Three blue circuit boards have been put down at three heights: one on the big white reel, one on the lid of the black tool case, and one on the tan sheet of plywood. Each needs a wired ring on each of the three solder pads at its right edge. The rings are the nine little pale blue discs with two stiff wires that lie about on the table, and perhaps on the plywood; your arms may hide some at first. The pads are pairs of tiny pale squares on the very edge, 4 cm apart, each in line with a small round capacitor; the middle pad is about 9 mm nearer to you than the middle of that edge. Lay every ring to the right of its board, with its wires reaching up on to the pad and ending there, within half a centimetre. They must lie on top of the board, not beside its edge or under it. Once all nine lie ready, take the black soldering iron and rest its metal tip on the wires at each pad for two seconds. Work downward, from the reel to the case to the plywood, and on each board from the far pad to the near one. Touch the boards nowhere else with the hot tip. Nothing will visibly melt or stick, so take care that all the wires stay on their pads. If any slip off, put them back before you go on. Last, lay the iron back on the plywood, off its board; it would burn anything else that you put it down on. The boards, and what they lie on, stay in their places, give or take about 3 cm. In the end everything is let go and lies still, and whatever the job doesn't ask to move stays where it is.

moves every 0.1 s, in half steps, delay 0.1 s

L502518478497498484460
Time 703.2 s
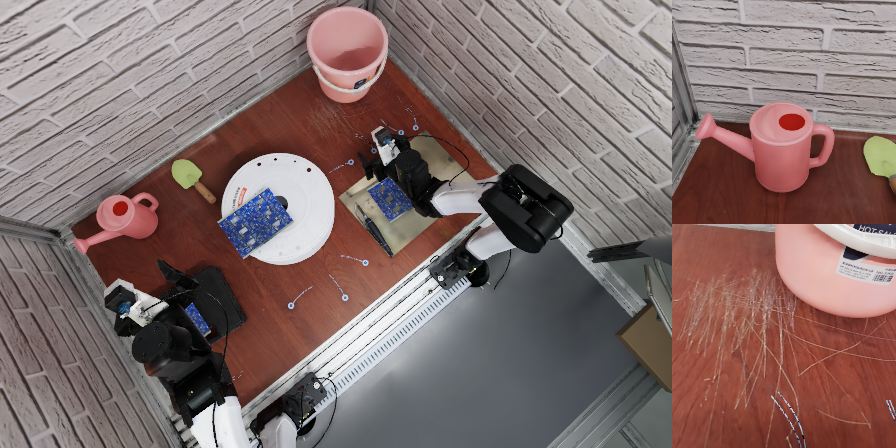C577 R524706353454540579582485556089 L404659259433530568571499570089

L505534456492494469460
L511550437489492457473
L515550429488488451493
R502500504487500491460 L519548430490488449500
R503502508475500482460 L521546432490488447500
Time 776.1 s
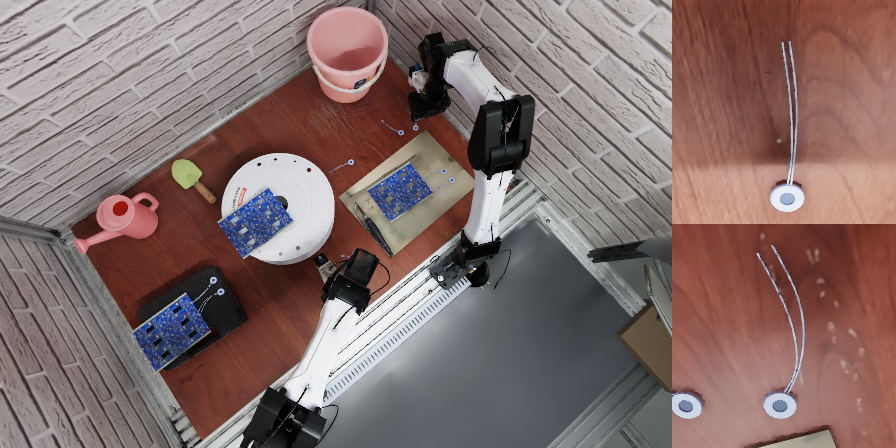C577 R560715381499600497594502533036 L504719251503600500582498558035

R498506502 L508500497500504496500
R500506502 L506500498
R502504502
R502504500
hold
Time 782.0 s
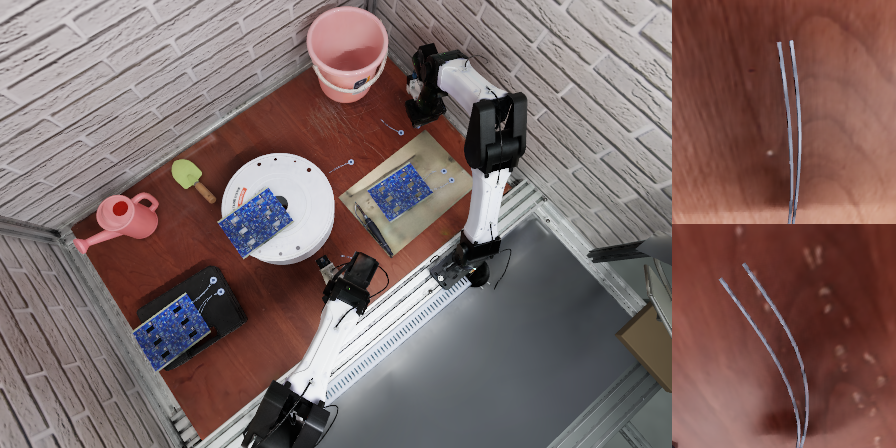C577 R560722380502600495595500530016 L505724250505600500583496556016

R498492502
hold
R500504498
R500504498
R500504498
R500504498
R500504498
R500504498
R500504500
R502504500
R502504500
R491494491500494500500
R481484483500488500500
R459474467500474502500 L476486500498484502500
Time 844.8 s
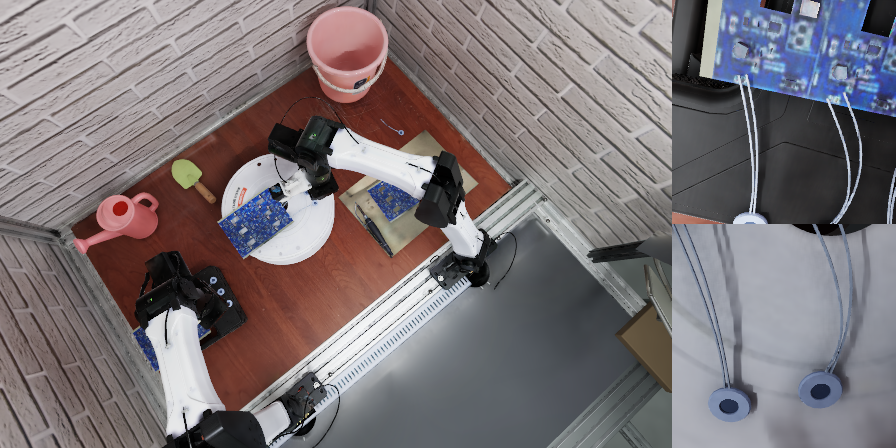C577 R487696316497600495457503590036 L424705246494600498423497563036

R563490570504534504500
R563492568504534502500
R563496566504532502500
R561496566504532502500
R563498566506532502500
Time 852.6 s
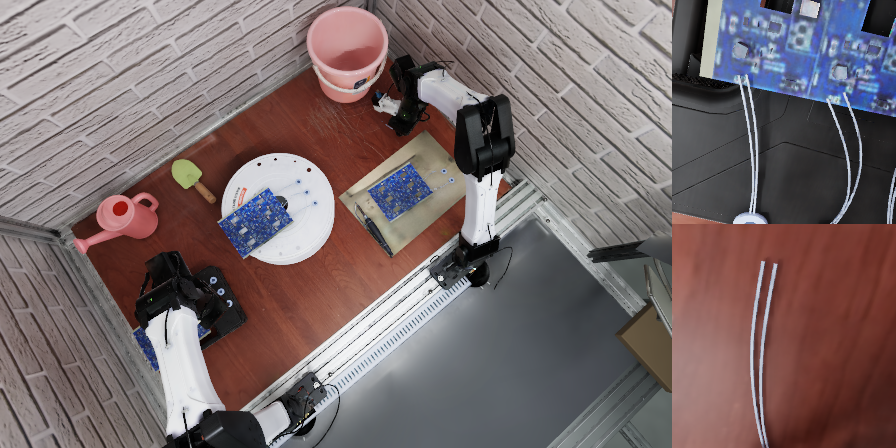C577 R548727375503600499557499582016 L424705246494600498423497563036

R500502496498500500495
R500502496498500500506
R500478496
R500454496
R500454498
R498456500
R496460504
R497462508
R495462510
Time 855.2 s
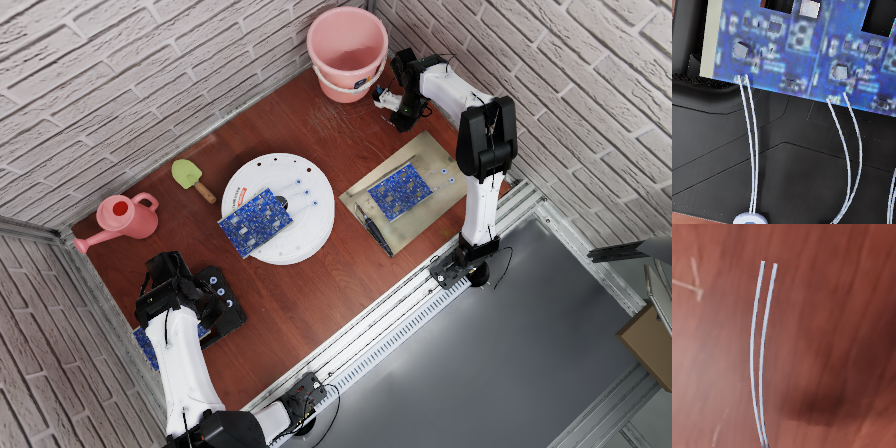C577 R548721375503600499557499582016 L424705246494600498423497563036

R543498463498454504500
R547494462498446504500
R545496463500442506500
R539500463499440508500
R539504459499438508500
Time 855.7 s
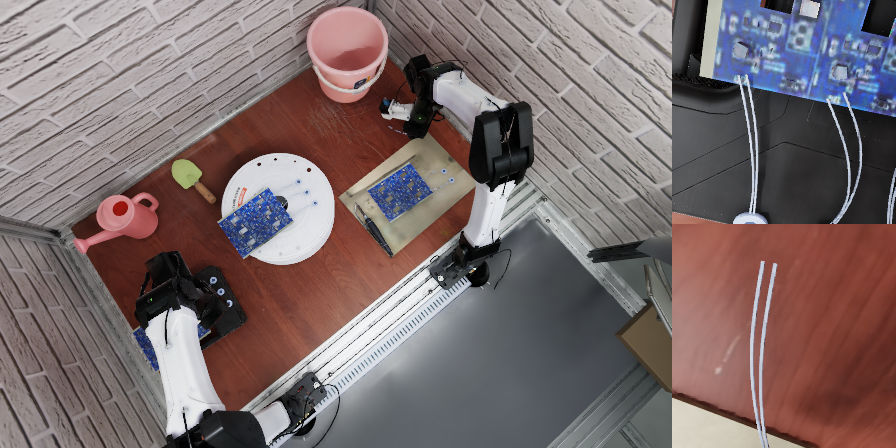C577 R556719368503600499535500594016 L424705246494600498423497563036

R537504461497438510500
R539502459499436510500
R537502459499436510500
R537504455499436510500
R537504455499436510500
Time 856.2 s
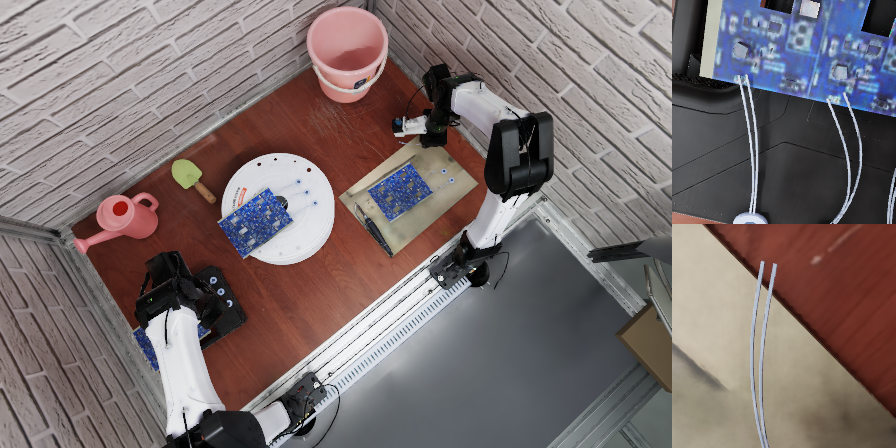C577 R565719360501600499502501600016 L424705246494600498423497563036

R537508453497436510500
R535508455497440508500
R521510464497452508500
R516512469497458508500
R514512471497462508500
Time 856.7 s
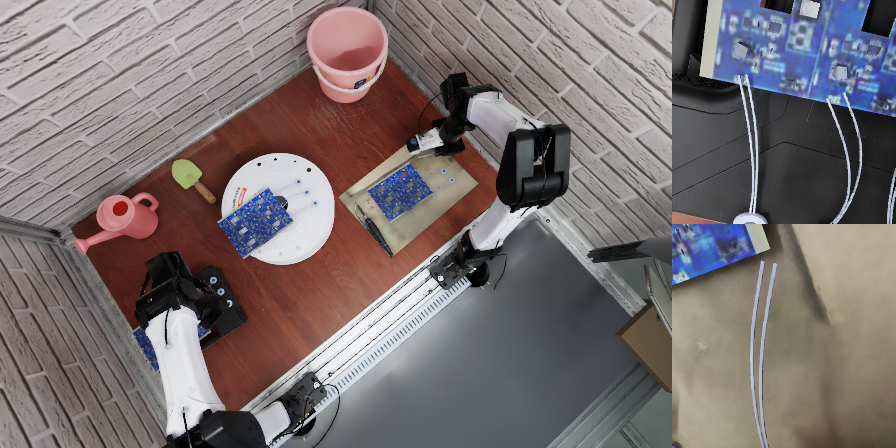C577 R573719354498600500471500596016 L424705246494600498423497563036

R512512473496472506500
R506516477496480506500
R501522482496486506500
R501526484494492506500
R501528484494494506500
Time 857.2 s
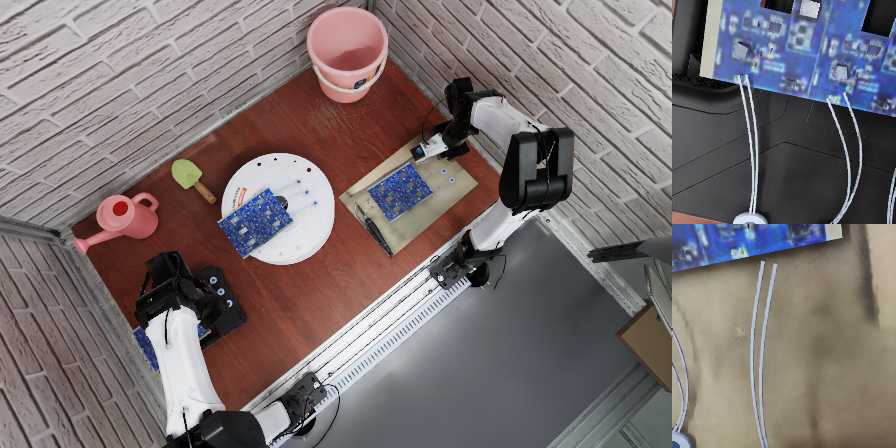C577 R575720352497600500459498591016 L424705246494600498423497563036

R501530484494494504500
R501532482492494505500
R501528482492496505500
R501524482490496505500
R501522480490498505500
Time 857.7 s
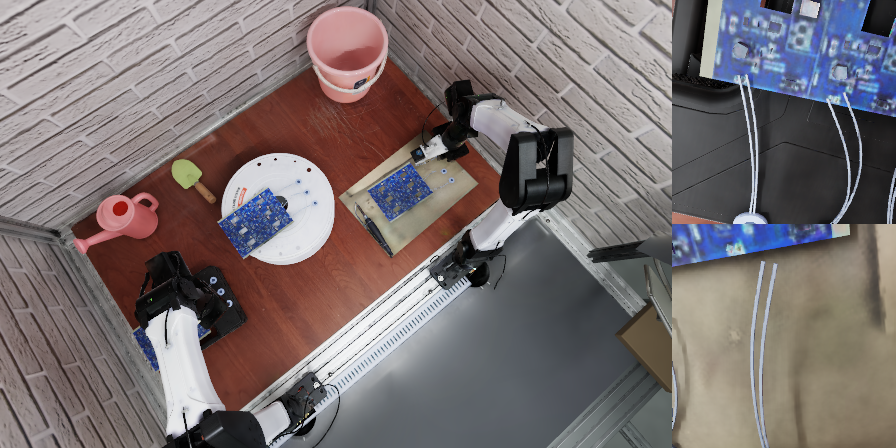C577 R575722353497600502457496590016 L424705246494600498423497563036

R500522478488498505500
R500522478488498505500
R500522478488498505500
R501520480490498503500
R499514486492498503500
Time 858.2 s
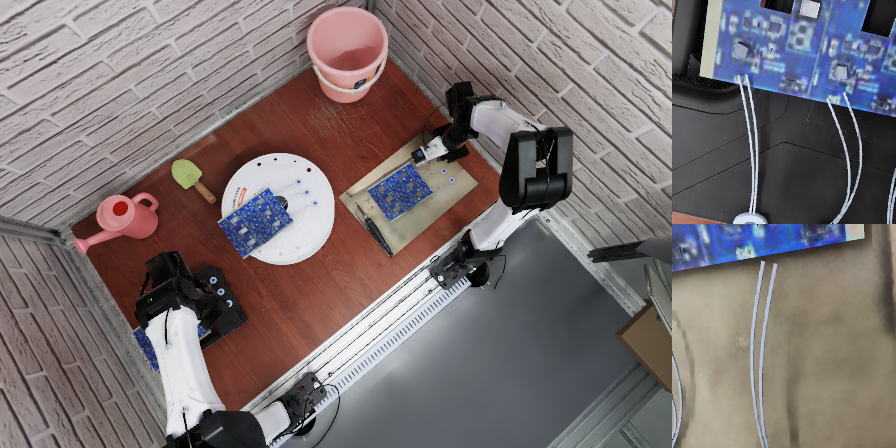C577 R575723352495600500457498590016 L424705246494600498423497563036

R499506492
hold
hold
hold
hold
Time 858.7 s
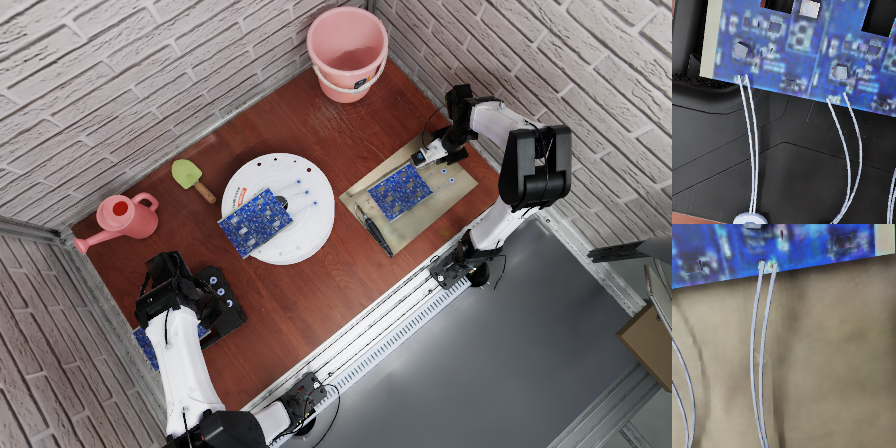C577 R575725351494600498456499590016 L424705246494600498423497563036

hold
R502500496
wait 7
R500500502502500498514
R500500502500500498508
hold
hold
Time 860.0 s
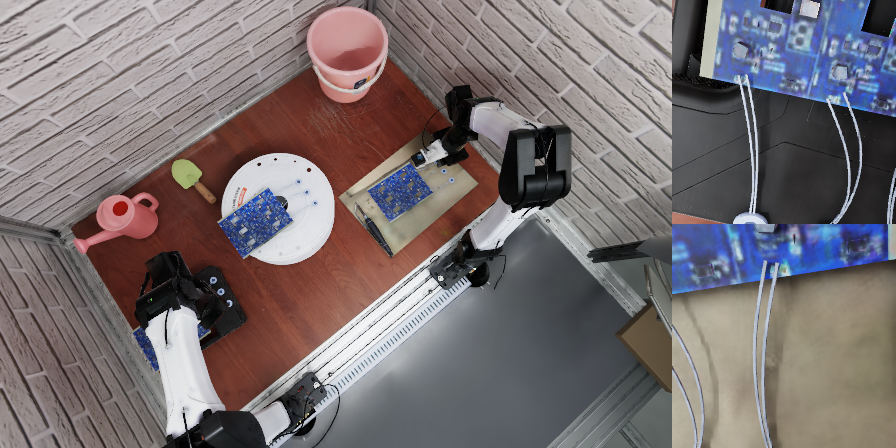C577 R575725350494600497456500590026 L424705246494600498423497563036

hold
hold
hold
R500482502
R500466504
R500452504
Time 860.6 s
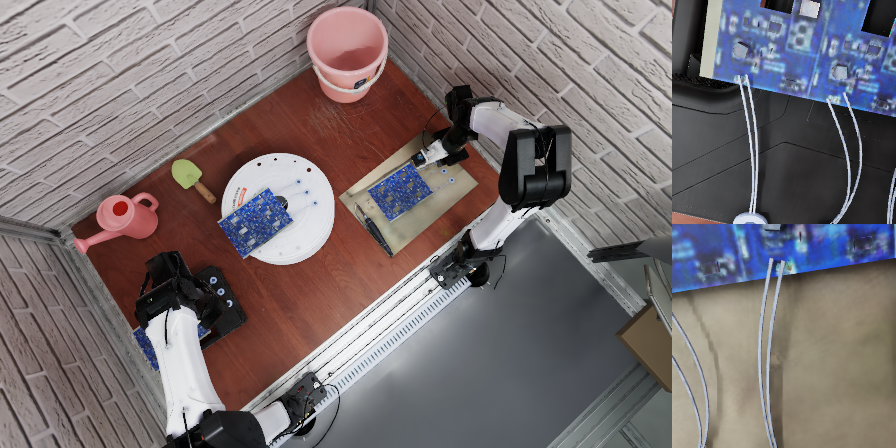C577 R576724349495600496456501590024 L424705246494600498423497563036

R498442506
R496452494504500502512
R493464486504500502512
R493478480504500502506
R490488477
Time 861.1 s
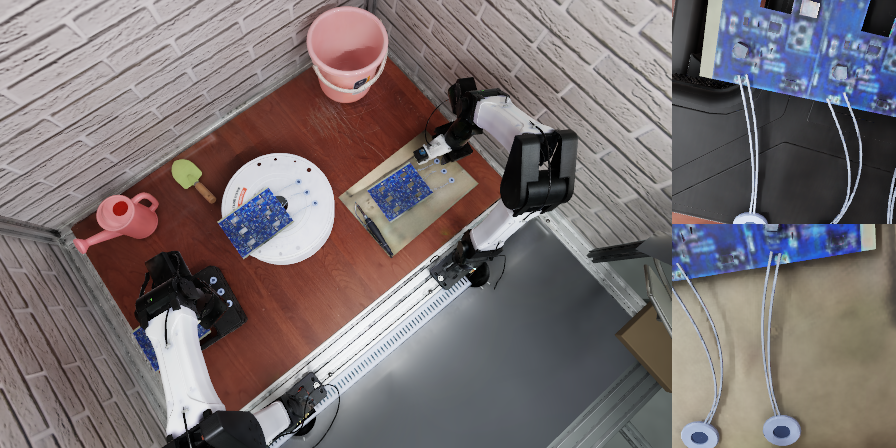C577 R575718350495600497456501590036 L424705246494600498423497563036

R488492475
R488492479
R489490483
R491492489
R493492492
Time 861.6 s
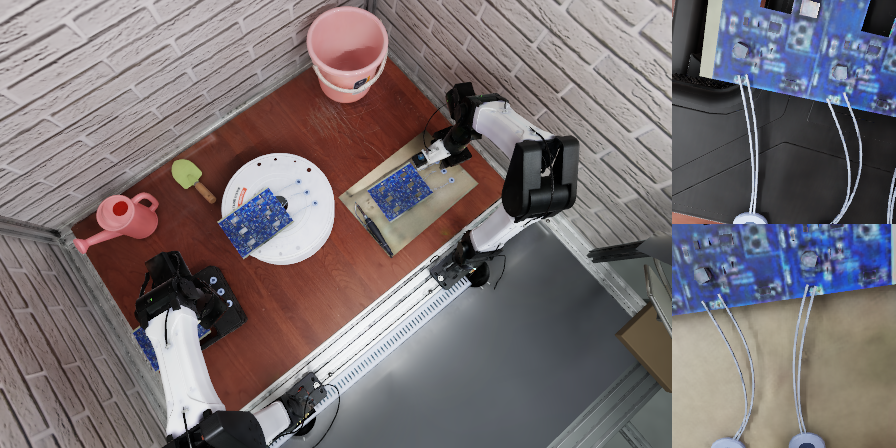C577 R574718346495600496455501589036 L424705246494600498423497563036

R496492496
R496492498
R494492498
R494492498
R496492500
R496496502
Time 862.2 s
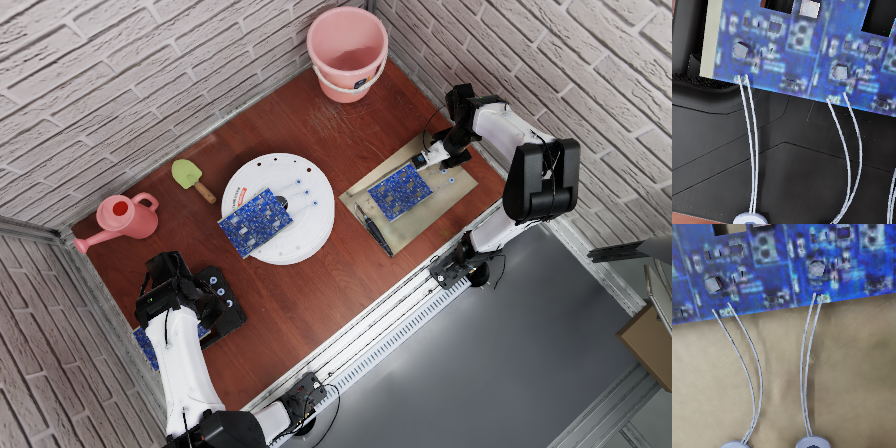C577 R574717345495600497456501590036 L424705246494600498423497563036

hold
hold
hold
hold
hold
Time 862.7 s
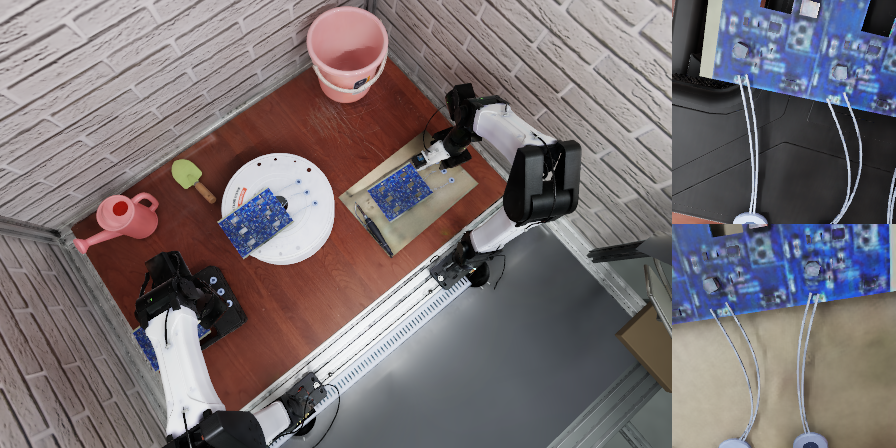C577 R574717345495600498456500590036 L424705246494600498423497563036

hold
hold
L527496514506512504512
L552492528512526505512
L548492527512524505507
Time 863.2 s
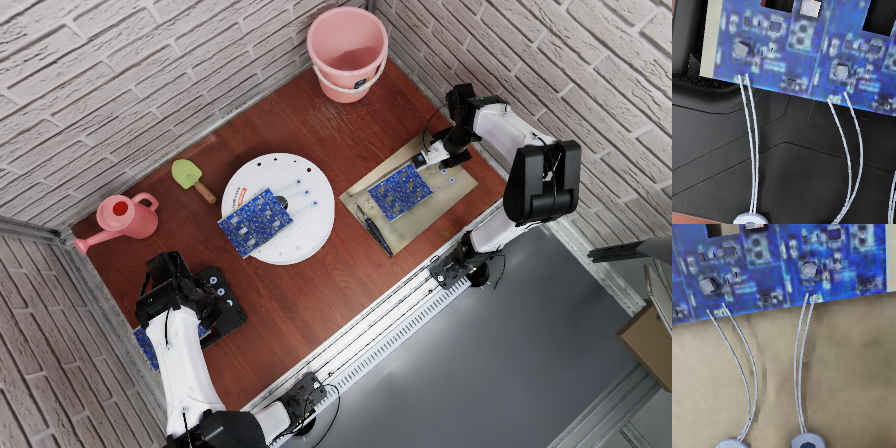C577 R574717345495600498456499590036 L426705246494600498424496565044

L555484536517530509500
L555484540519532511500
L567486543521538511500
L574482549523542514500
L570482551523542516500
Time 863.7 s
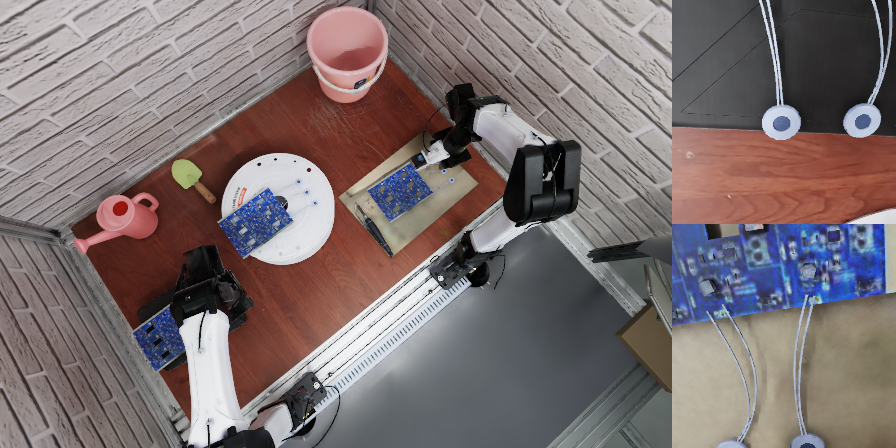C577 R573717345495600498456499590036 L439703252491599508440488579048

L568482551523542518500
L566484553524542520500
L564486551522540520500
L564488553522540522500
L564490553524540524500
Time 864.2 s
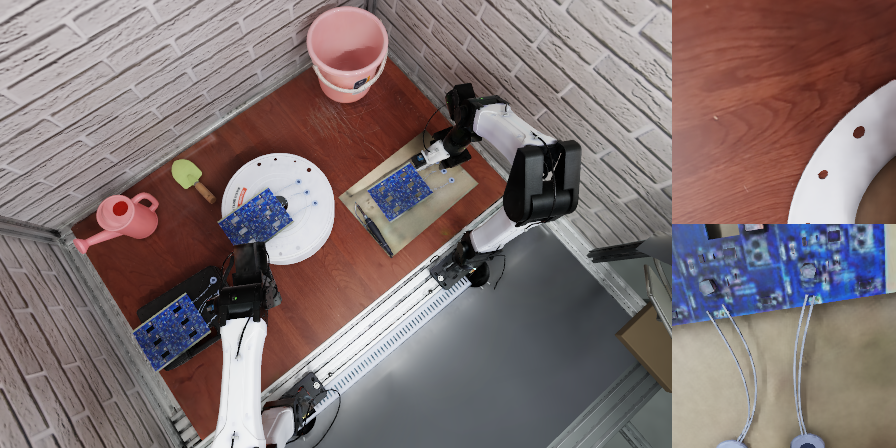C577 R573717345495600498456499590036 L455702261487597522466475590048

L564492553524540526500
L564490555524538528500
L564486559524538528500
L564488559524536530500
L564494557520536531500
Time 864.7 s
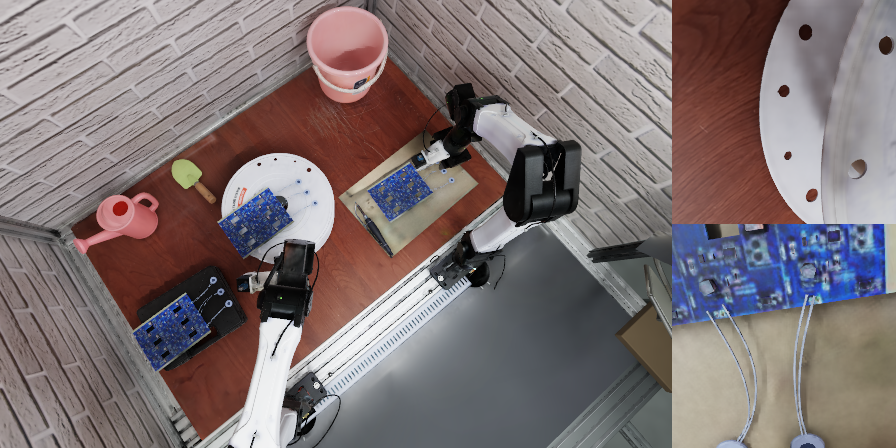C577 R573717345495600498456499590036 L471701268482591537496462592048

L564500559518536533500
L567498561519536535500
L567490565521536535500
L569484569525534534500
L571482573525534534500
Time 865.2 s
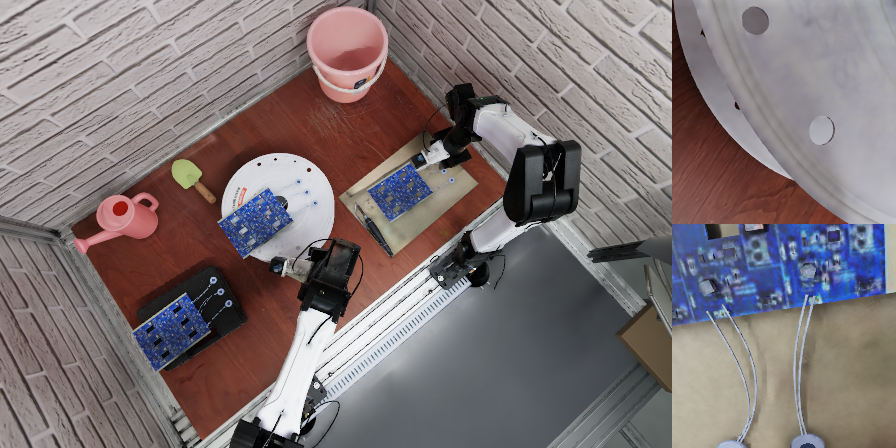C577 R573717345495600498456499590036 L486704275477586546526460588048

L571490571525532536500
L571498569523532536500
L571500567523530536500
L573500567523530536500
L575496569523528536500
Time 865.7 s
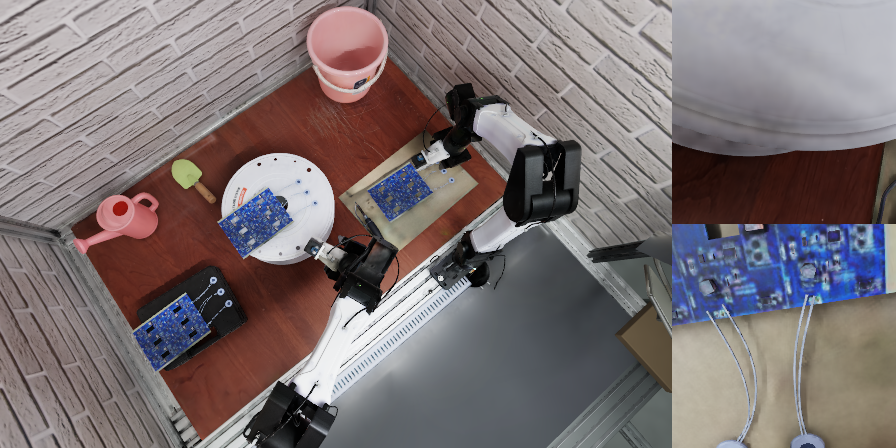C577 R573717345495600498456499590036 L500707284472577558553463576048

L577496567523528538500
L577496565523526538500
L570496559521524537500
L554492548518518529500
L543488543516514525500
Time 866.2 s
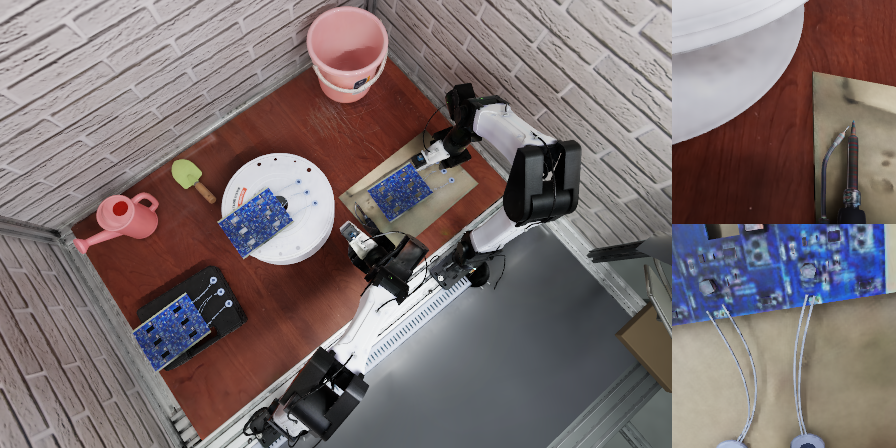C577 R573717345495600498456499590036 L515712292468566568573472562048

L537488539516512523500
L539490537516510521500
L536494531513510519500
L530492524513506513500
L522492520511504509500
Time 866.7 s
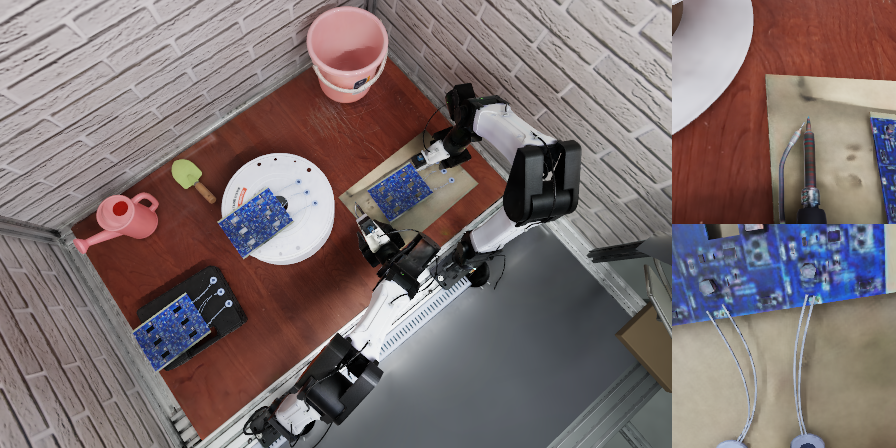C577 R573717345495600498456499590036 L521714297466560572581480555048

L517496519510502505500
L515502517510502503500
L515506515510502503500
L515508515510502503500
L513506511510500503500
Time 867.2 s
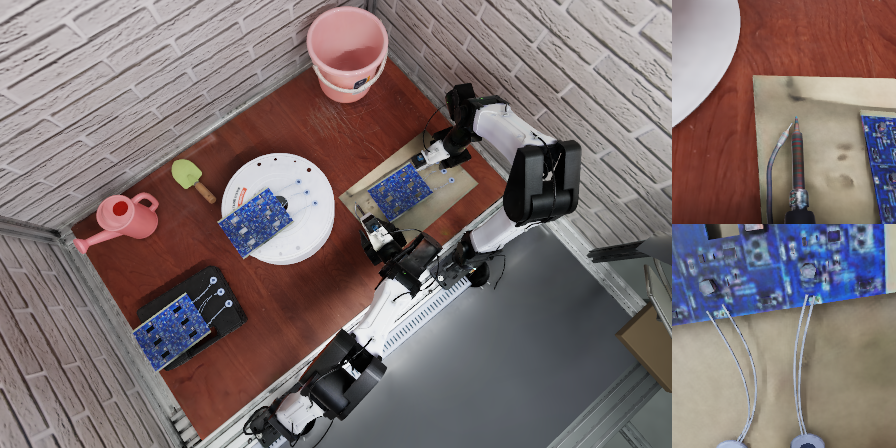C577 R573717345495600498456499590036 L522715298465558574583482553048

L513504509508500503500
L511500507508500503500
L511498507508500501500
L509496509508500501500
L509496507508500501500
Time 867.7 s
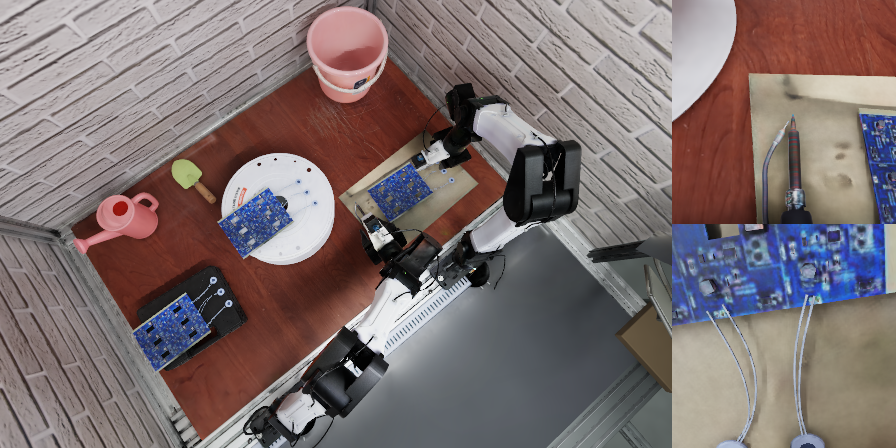C577 R573717345495600498456499590036 L522716299465557574583482553048

L508498505506500502500
L506498504
L502498504
L500496504
L500496502
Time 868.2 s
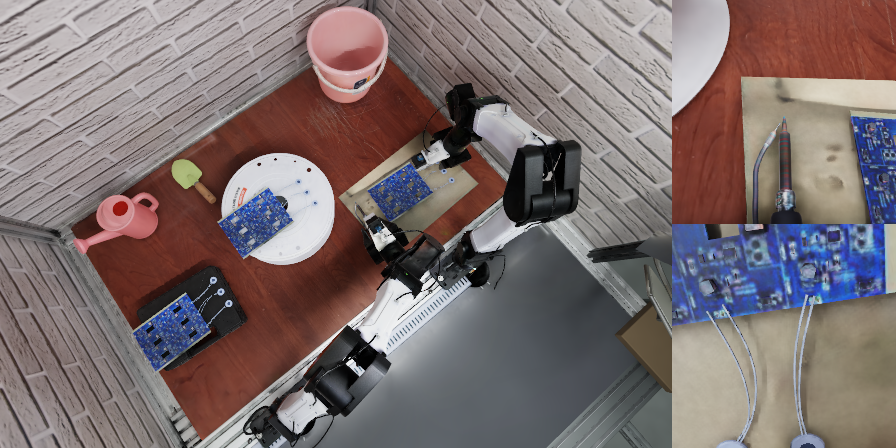C577 R573717345495600498456499590036 L523716299465554576583481552048

hold
hold
L502504506
L505512510
L503526510
L496536506
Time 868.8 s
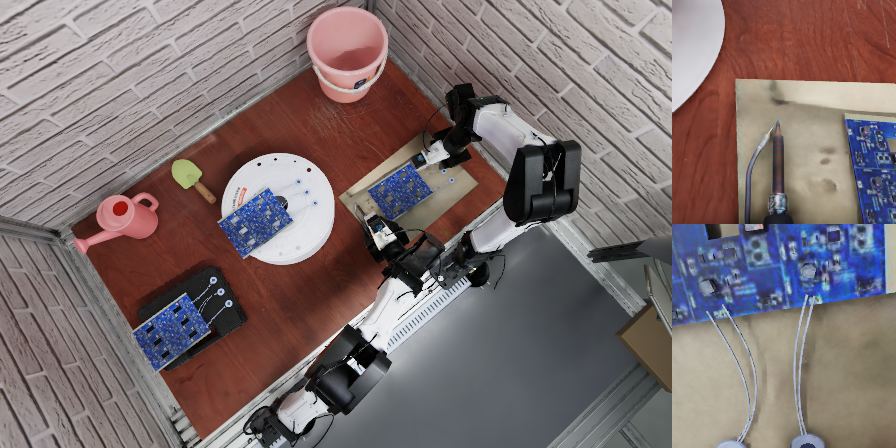C577 R573717345495600498456499590036 L524716300465554576583480552048

L492536505
L494528502
L494526498
L492530495
L491534493
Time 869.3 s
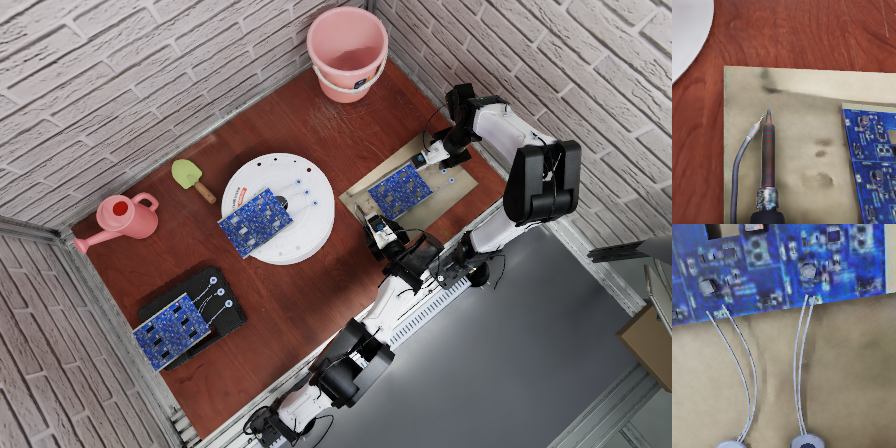C577 R573717345495600498456499590036 L525720301466553577583479552048

L489538491
L489540491494498502500
L489534491494498502500
L489526491
L489516493
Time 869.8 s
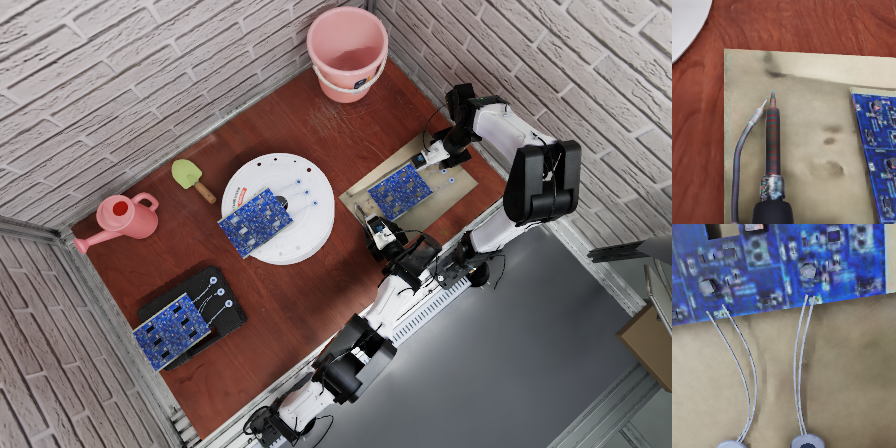C577 R573717345495600498456499590036 L525724301465554577583480552048

L492510495
L491510493
L491512493
L491510493
L492510495
L494508496
L494504498
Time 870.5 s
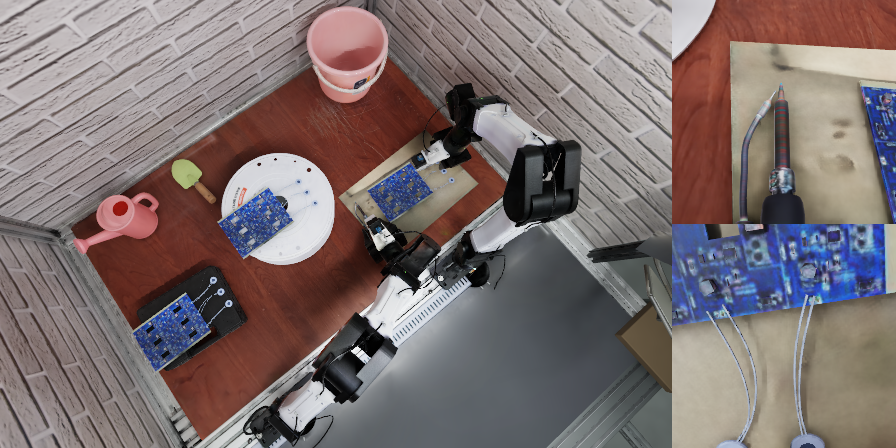C577 R573717345495600498456499590036 L525725301465554576583481552048

L496504498
L496504498
hold
hold
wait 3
L500500500500502500481
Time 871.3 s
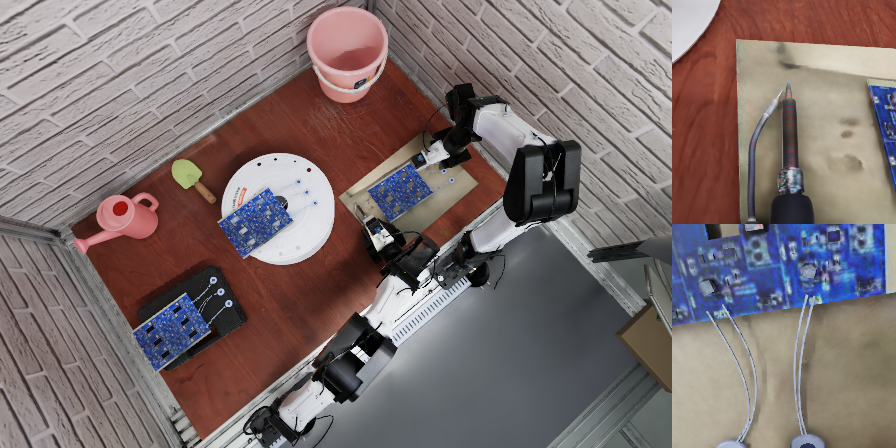C577 R573717345495600498456499590036 L524726300464554576583481553048

L500498500500502500481
L502498502500502500461
L502496502500500500470
L500496500500500500473
L500496500500500500473
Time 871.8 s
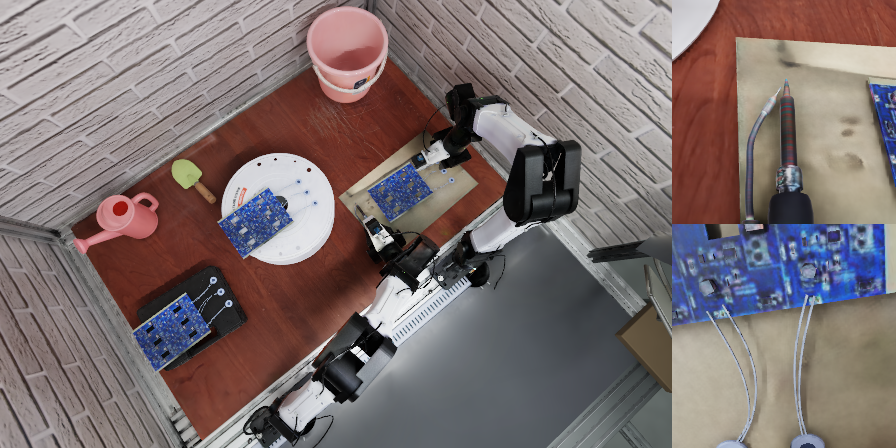C577 R573717345495600498456499590036 L524726300465554576583480553028

L500496500500500500473
L500468500
L500440500
L502440502
L504442506
L511448513508500493490
L513452515510500493490
L513452517511500491490
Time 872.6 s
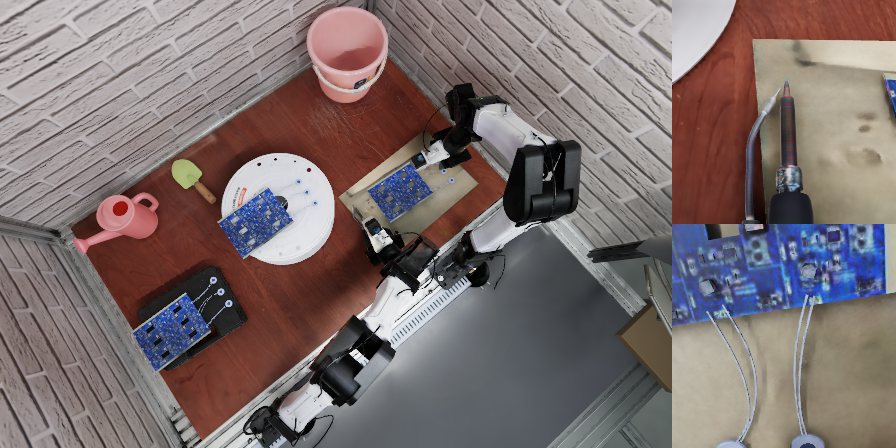C577 R573717345495600498456499590036 L522725298463557573584487553028

L513450517511500491490
L513454517511500491490
L509464513510500493490
L505484508
hold
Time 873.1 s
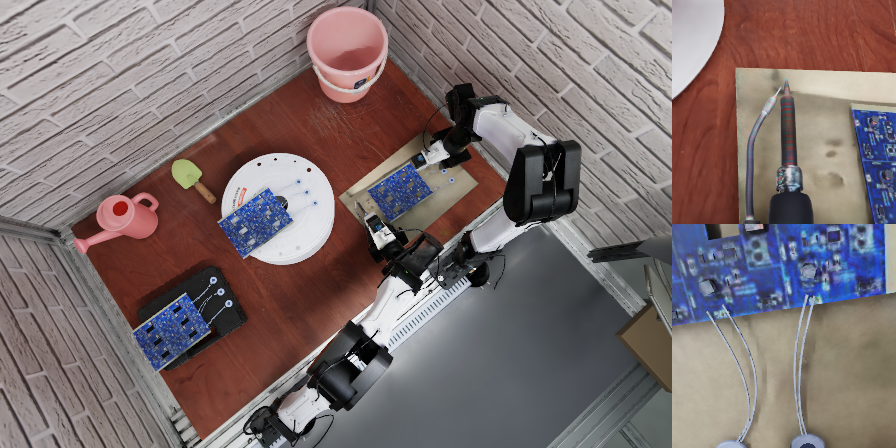C577 R573717345495600498456499590036 L524718300465555576583481552028

L500508500
L500508500
L498508498
L498508498
L498508498
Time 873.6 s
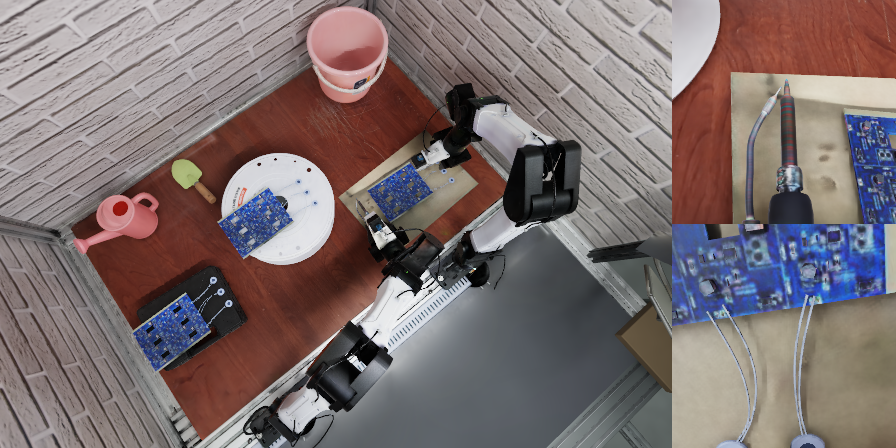C577 R573717345495600498456499590036 L524718301465554577583479552028

L498510496
L498510496
L498510496
L498508496
L486484497494502506490
L476460496493504509490
L466436494489506511490
L459412493489508509490
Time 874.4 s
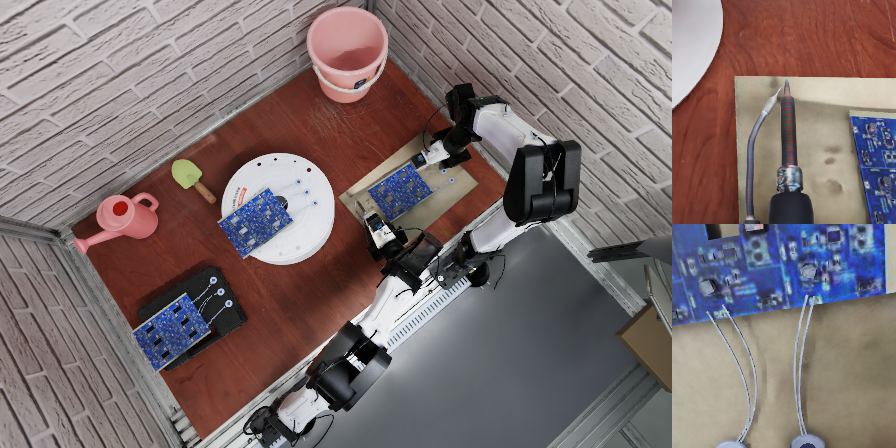C577 R573717345495600498456499590036 L523717301464555576584483552028

L461400493489510509490
L461406489489510509490
L463420487485512511490
L463428487483512511490
L457444487481514511490
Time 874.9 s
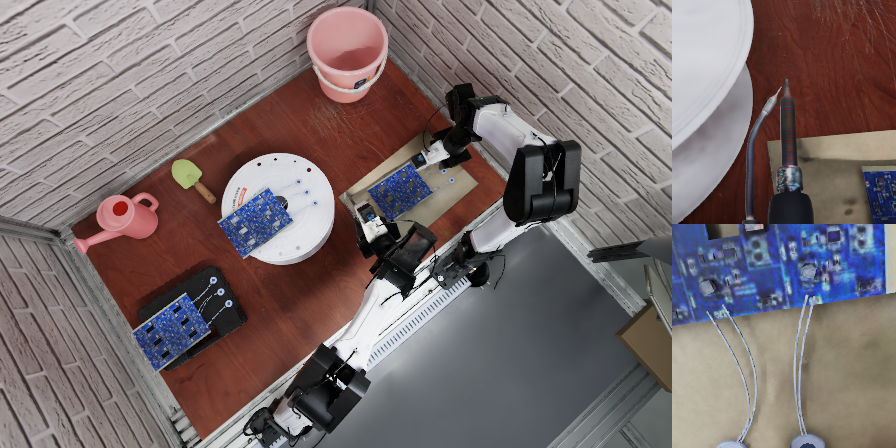C577 R573717345495600498456499590036 L515700301463556574586490550028

L451452490481516511490
L441460490479520514490
L431472487477522518490
L425482483473524520490
L427484485473526520490
